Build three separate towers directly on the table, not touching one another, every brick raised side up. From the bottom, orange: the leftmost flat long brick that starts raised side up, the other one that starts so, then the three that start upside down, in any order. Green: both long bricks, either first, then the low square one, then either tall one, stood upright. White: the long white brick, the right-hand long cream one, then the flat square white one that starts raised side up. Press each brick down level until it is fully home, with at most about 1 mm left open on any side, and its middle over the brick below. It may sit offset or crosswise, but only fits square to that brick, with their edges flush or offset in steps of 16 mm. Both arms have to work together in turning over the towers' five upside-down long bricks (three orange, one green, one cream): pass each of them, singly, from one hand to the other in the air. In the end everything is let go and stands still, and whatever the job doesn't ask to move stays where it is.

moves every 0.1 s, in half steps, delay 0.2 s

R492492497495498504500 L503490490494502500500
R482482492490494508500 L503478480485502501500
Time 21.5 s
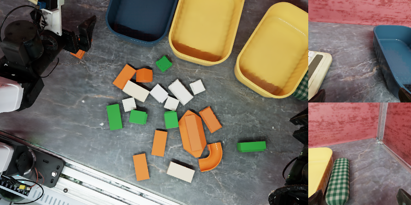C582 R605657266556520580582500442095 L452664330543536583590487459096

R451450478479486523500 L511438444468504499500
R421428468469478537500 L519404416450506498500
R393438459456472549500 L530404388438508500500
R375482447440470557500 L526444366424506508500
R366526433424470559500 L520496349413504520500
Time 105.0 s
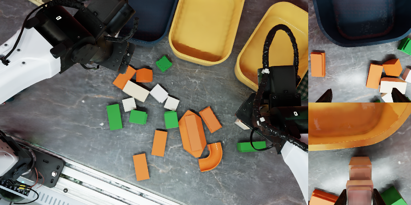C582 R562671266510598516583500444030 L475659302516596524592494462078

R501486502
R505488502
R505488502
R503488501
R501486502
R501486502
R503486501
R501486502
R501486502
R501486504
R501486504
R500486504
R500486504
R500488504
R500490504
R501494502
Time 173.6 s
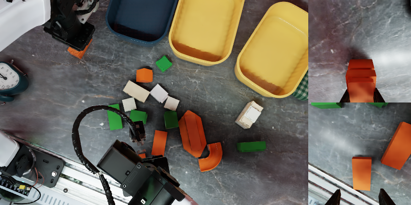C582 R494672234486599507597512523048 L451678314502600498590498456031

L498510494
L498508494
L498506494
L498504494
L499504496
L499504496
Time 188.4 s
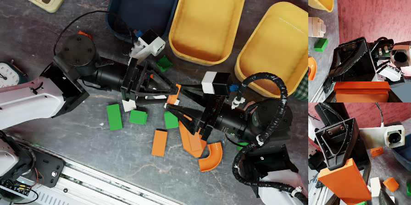C582 R511643273409516538541535584048 L510637272595499470501400509063

R500596432386558443500 L380596562443422586490
R518586406393556433500 L374614563438420596490
R546562380408554421500 L370608562440424602490
R569542365420552413500 L364596558445428604490
R594514358437546406500 L355590551449436607490
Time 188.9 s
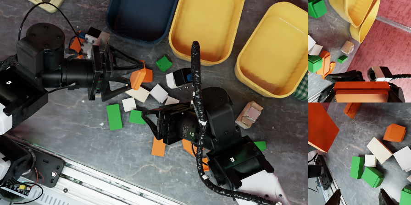C582 R500659265433568530574561527048 L490644285592536511528415544063

R611494358449542404500 L348592545447442610490
R600480392467532425500 L343590538447450614490
R584476423481524443500 L341580532447456614490
R557478459492518467500 L354566526452466604490
R531478480498512484500 L363554522455474596490
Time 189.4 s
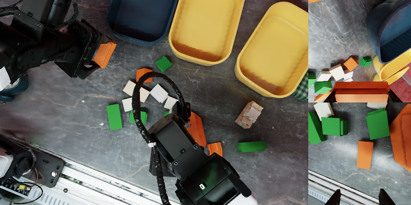C582 R509661242478597510597522495048 L470656301548585521544456578063

R516478492502506493500 L403542520468482568490
R509478496 L439534525479488546490
R507478497 L463532520488494526490
R507478497 L474534523494494517490
R506478498 L473534513494496513490
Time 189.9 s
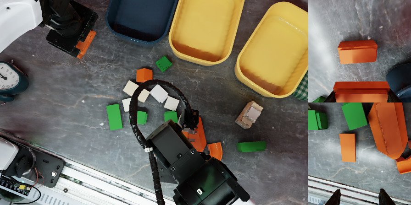C582 R513661239488599508599513490048 L457665311509599507545489589063

R506482498 L471530509497496510490
R503488497 L473520502497498510490
R503498497 L471516492495498510490
L472516483493500511490
L471516481492500512490
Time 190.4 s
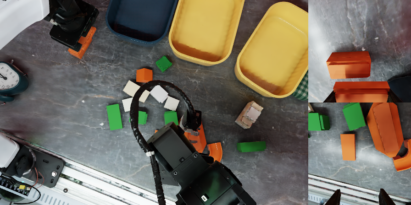C582 R514658239488599510599513489048 L456671316506600507543491590063

L471514481492498512490
L472512483492498512490
L474512482492498512490
L474512482492498512490
L476510481492498512490
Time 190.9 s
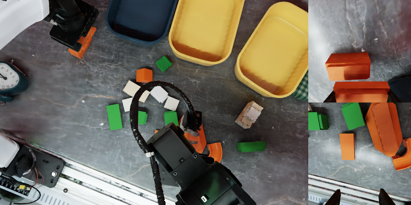C582 R514658239489599510599512489048 L456671316506600507544491590063

L480508482493500509490
L489504487496500506490
L495502491
hold
hold
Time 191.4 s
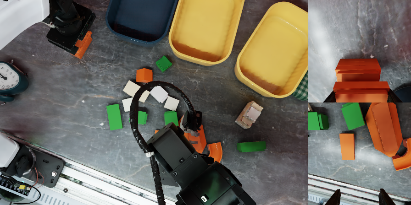C582 R514658239489599510599512489048 L452673314501600504543496590063

hold
hold
L503496501
L503496501
hold
L503496501
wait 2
L498498501
L496498501
L492500501500498500490
L490502502
L490506502
L493508503
L497508503
L498506507
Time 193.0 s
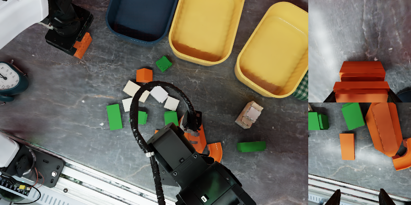C582 R514658239489599510599512489048 L451674314500600503543498590063

L499506509
L499504509
L499504509
L498502507
L498502507
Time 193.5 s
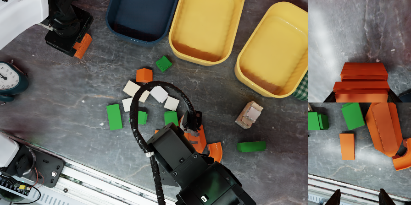C582 R514658239489599510599512489048 L451674313500600502543498590063

L500502506
L501502504
hold
hold
hold
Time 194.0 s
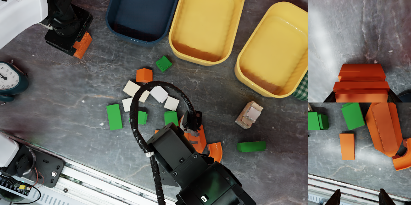C582 R514658239489599510599512489048 L451675314501600504543496590063

hold
L500500500
hold
L498500501
hold
L498502501
L498506501
L498510501
L498512501
L499514498
L499514498
L499520496496500501490
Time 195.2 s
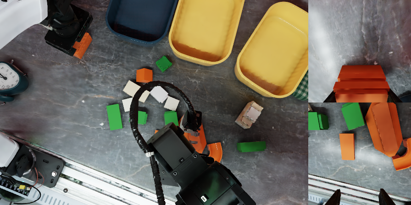C582 R514658239489599510599512489048 L450675314501600504543496590063

L497526493
L497528493494500502490
L497528493494500502490
L496528491494498502490
L496528491497498503490
L496528491
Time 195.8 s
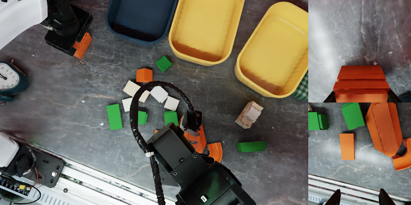C582 R514658239489599510599512489048 L451676314501600504543496590063

L496528489498498505490
L496526491495498504490
L496522491493498503490
L495520493489498500490
L495520493487498499490
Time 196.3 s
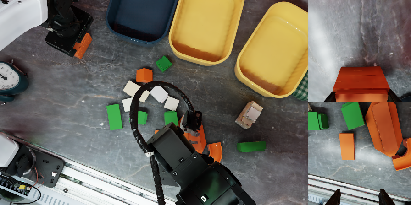C582 R514658239489599510599512489048 L451676314501600505543495590063

L498514494489498500490
L499510496494498500490
L499504498498500501490
L499500498
hold
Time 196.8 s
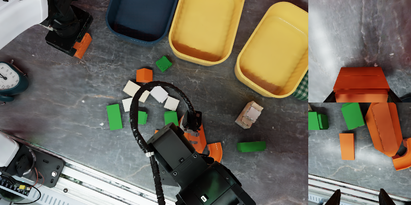C582 R514658239489599510599512489048 L450677314501600504543496590063

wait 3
R493508509 L499500498498500501520
R487516516501500502500 L499498498498500501520
R466542541 L500496500498500501518
R447564563504502505500 L501488502
R447564563506502504500 L501476504506500498500
R450548560507500506500 L502466506509500496500
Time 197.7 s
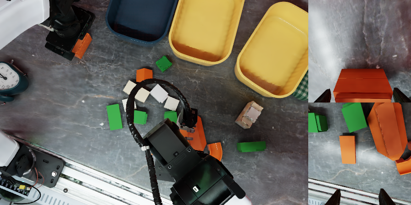C582 R512663241490599508599511489048 L450678314501600502543498590081

R465510543509500507500 L509436507521500488500
R475490529509502507500 L515406507530500478500
R484484519507502506500 L539382502544504451500
R488484513506502504500 L565376501552508429500
R490484512506500504500 L585382493555518409500
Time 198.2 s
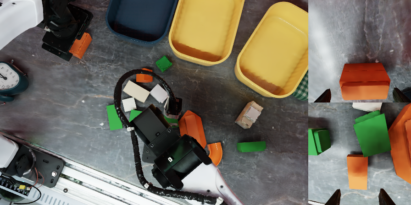C582 R507673247490599507599510489048 L451672313505600508542490590081

R490484512506500504500 L600384494560526398500
R490484514506502504500 L609384495565540394500
R490484512506502504500 L613376494570548392500
R492486512 L615370493576558396500
R495490508 L613362489584566400500
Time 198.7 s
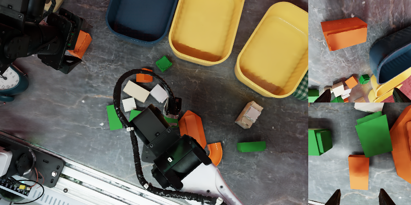C582 R506673248490599508599511489048 L461658307551580531533448579081

R498492505 L609360484590574406500
R499494503 L602358476596578410500
R501494502 L595364468600582419500
R503496501 L589372458605584426500
L575390455594576439500
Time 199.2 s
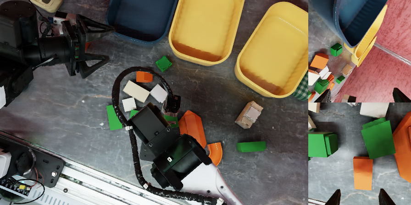C582 R505672249489599509599513488048 L477650303591533527517414548081

L563406451583566449500
L539422457564548465500
L520428469548530475500
L509430477538518481500
L507440485529514487500
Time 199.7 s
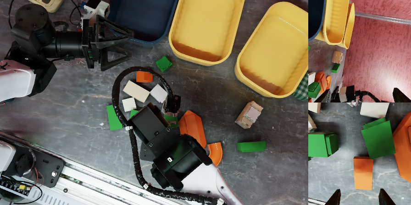C582 R505672249488599510598513488048 L488645300600503502503402518081

L506450487525512488500
L506454487524510489500
L507454489522510490500
L507456489522510490500
L507462489519508493500
